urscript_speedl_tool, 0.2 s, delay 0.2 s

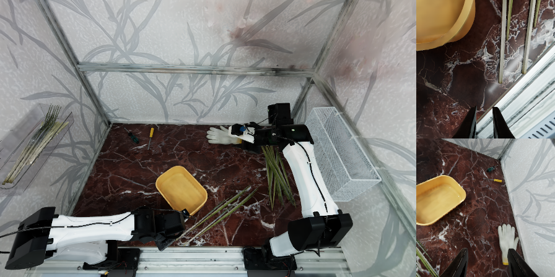R 120 550 455, -71 59 38, 12 -43 89, 44. L -138 825 188, 11 98 16, 61 6 -79, 20. Camera 895, 2 77 64, 100 -3 0

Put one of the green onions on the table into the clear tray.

speedl(in_tool([0.008, 0.004, 0.003, 0.02, 0.05, -0.01]), a=5) # right
rq_move(133) # right
speedl(in_tool([0.003, 0.010, 0.018, 0.01, -0.02, -0.01]), a=5) # left
rq_move(199) # left
